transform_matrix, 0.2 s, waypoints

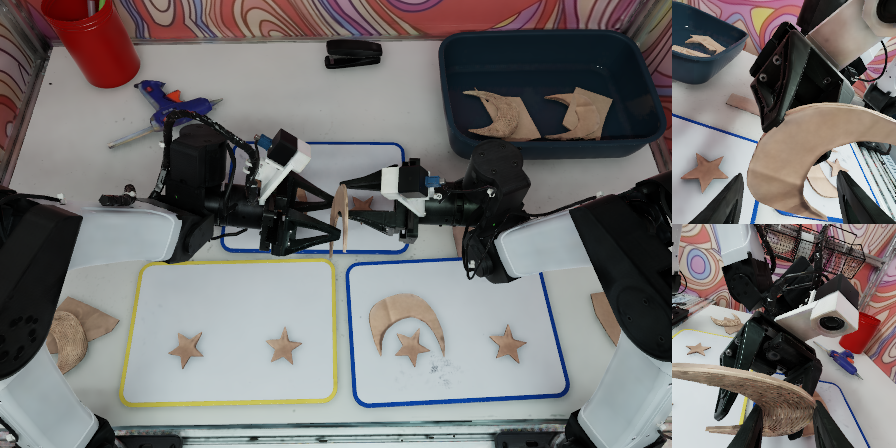R 310 -17 148, 8 100 -3, 96 -7 28, 36. L 300 11 116, -4 -98 -20, -91 -5 40, 67. Camera -11 -3 718, 45 0 -89, -1 -100 -1
right matrix: -0.281 0.956 0.079 0.310 0.048 -0.068 0.997 -0.017 0.958 0.284 -0.027 0.148; gripper: 0.036
left matrix: 0.406 -0.913 -0.037 0.300 -0.197 -0.048 -0.979 0.011 0.892 0.405 -0.200 0.116; gripper: 0.067

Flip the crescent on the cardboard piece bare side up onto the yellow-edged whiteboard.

right gripper: 0.026
left matrix: 0.416 -0.909 -0.019 0.310 -0.193 -0.068 -0.979 0.009 0.888 0.411 -0.204 0.112; gripper: 0.068
